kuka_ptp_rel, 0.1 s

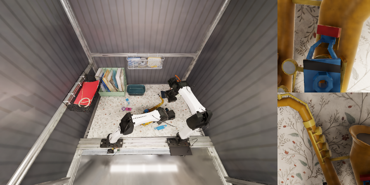R joints 12 96 102 -84 -2 90, 326 -227 234, 17 8 -98, -96 -22 -19, 50. L joints -74 126 118 -76 -27 -20, 191 -109 140, 45 3 -89, -70 -61 -37, 58. Camera -125 54 897, 63 0 -77, -1 -100 -1

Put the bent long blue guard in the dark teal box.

R: GRIP(50.4)
L: PTP_REL {A1 0.17, A2 -0.03, A3 -0.61, A4 0.66, A5 0.03, A6 0.24}
L: GRIP(59.0)
